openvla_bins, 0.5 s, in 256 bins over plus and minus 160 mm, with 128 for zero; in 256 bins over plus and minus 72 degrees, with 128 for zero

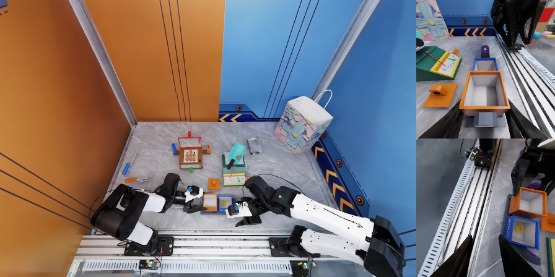R 116 330 716, -62 61 49, -24 -74 63, 43. L -18 294 810, 94 23 24, -3 77 -64, 62. Camera 879, 0 -64 -76

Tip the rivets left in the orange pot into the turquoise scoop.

128 128 128 128 128 128 121 129 136 136 128 128 128 57
